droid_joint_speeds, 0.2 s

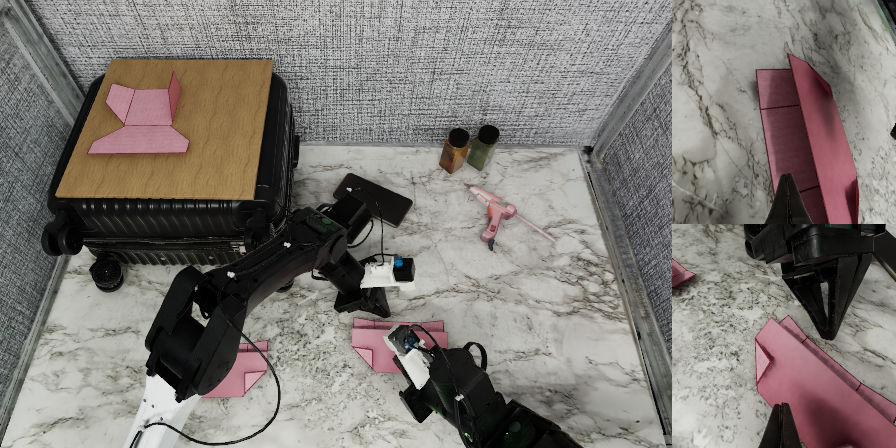R joints 42 63 18 7 1 -2, 229 -101 73, 60 50 -63, 67 -74 5, 0. L joints -36 138 112 -55 45 57, 327 -79 50, -34 -63 -70, -94 22 26, 0. Camera 2 -10 862, 53 2 -85, 2 -100 -1

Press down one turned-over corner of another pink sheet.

[0.11, 0.35, 0.07, 0.26, 0.08, 0.07, 1.00, 0.01, 0.10, -0.17, 0.25, 0.00, 0.01, 1.00]
